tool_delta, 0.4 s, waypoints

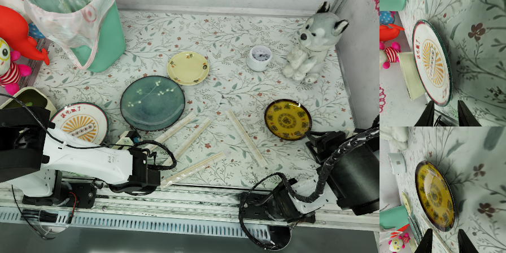R 350 667 271, -34 63 70, 27 78 -57, 30. L -274 668 231, -59 58 56, 41 82 -40, 30. Camera 717, -1 90 43, 100 1 0

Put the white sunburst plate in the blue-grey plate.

L502514516499500499499
